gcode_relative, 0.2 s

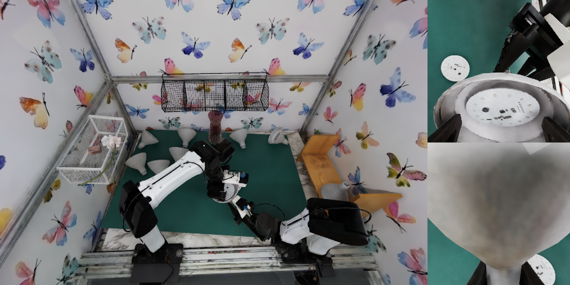R 182 2 142, 76 64 -9, 65 -73 20, 33. L 194 34 214, -7 -35 -93, -98 19 1, 87. Camera -149 81 885, 66 0 -75, 0 -100 1

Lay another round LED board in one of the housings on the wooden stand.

T1 G91 G1 X0.0 Y0.0 Z0.0 A0.0 B0.0 C0.0 S0.0
T2 G91 G1 X1.0 Y2.2 Z6.2 A-0.2 B0.4 C-0.1 S85.9
